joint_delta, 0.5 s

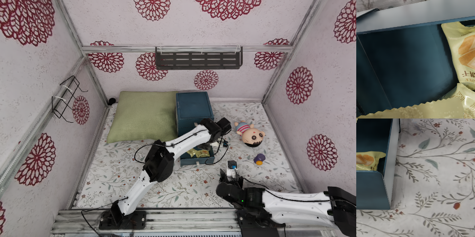R joints 70 54 12 -11 54 48, 193 -172 90, 89 5 -46, 6 -100 1, 35. L joints -55 138 131 -73 -24 50, 351 -67 117, 44 10 -89, -88 24 -40, 34. Camera -128 58 885, 64 0 -77, -1 -100 -1

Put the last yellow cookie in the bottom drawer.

R500500500500500500501 L515594548507507508498
